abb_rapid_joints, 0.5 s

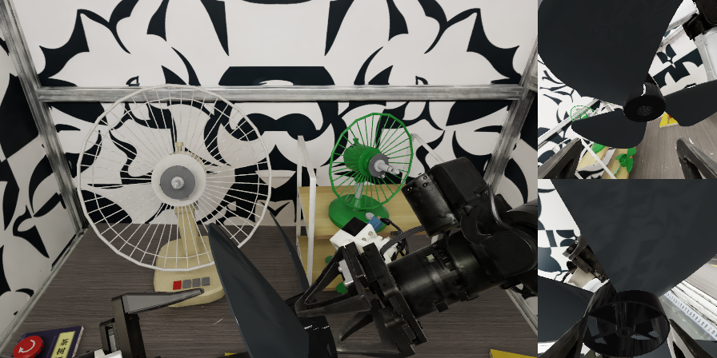R joints 28 75 84 -66 -53 38, 192 -55 338, -7 86 -50, 7 -50 -86, 77. L joints -25 52 18 62 49 17, 177 74 331, 19 -94 28, -74 -32 -59, 90. Camera -52 6 671, 85 0 -52, 0 -100 0
T_ROB_R: MoveAbsJ [27.8,75.3,84.1,-65.5,-52.7,37.7], vmax, fine, tool0;
T_ROB_R: g_MoveTo 76.5;
T_ROB_L: MoveAbsJ [-24.8,52.2,18.5,61.6,48.8,17.4], vmax, fine, tool0;
T_ROB_L: g_MoveTo 90.4;

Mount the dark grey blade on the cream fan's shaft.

T_ROB_R: MoveAbsJ [27.4,74.2,84.5,-58.9,-62.1,41.0], vmax, fine, tool0;
T_ROB_R: g_MoveTo 65.0;
T_ROB_L: MoveAbsJ [-31.1,54.6,23.7,57.6,45.7,22.8], vmax, fine, tool0;
